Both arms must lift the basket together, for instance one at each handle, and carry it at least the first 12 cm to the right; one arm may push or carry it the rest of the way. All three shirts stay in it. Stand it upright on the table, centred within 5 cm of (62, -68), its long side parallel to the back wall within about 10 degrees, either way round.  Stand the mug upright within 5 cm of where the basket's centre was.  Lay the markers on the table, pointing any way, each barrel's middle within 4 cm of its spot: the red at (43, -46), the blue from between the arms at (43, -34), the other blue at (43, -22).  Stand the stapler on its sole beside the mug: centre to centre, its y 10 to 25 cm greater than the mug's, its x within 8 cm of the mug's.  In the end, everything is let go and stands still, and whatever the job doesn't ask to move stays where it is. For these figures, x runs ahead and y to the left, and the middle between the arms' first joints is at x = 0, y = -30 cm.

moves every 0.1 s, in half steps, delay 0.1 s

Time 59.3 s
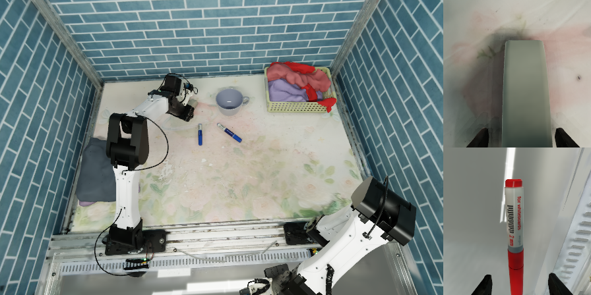C563 R537713233496600501478498598050 L458718398520590538590499456060

R475540486495500507500 L454326431514502497500
R478522489495500507500 L448356419512504496500
R482512491496500505500 L454392423507504496500
R484506495 L474428439505506497500
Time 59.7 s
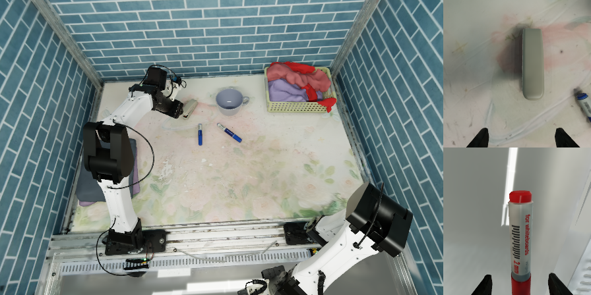C563 R536718232495600500478499598050 L450699389519589542591501458060

R488504499 L489448452503508496500
R491504500 L502456470504510495500
R491504500 L508456485506508495500
R494504501 L512456492509508495500
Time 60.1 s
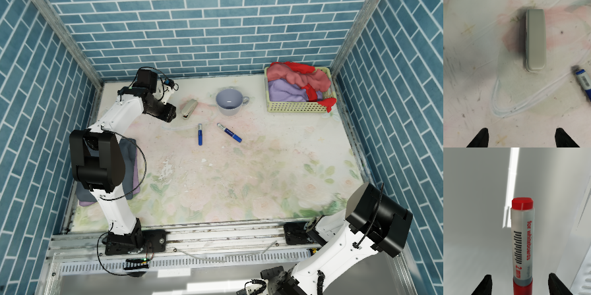C563 R535718231494600498479500598050 L444695381518590540591500458060

R495502498 L513456495509506495500
R496500497 L513456495509506495500
L513454495509506495500
L513458498509506495500
